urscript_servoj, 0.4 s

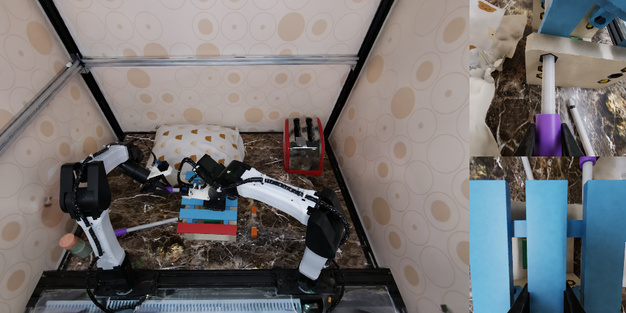R joints 56 97 85 -55 -1 -34, 224 26 179, 21 34 -92, 98 -5 20, 32. L joints 5 114 82 -76 46 101, 315 207 113, -16 -74 -65, -98 5 18, 24. Camera -151 -56 866, 64 -1 -76, -1 -100 0
servoj([0.9731, 1.6967, 1.4861, -0.9584, -0.0128, -0.5858]) # right
rq_move(169) # right
servoj([0.0817, 1.9936, 1.4290, -1.3317, 0.8103, 1.7614]) # left
rq_move(191) # left

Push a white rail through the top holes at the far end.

servoj([0.9732, 1.6965, 1.4878, -0.9604, -0.0113, -0.5864]) # right
rq_move(197) # right
servoj([0.0458, 1.9828, 1.4124, -1.3007, 0.8560, 1.7134]) # left
rq_move(195) # left
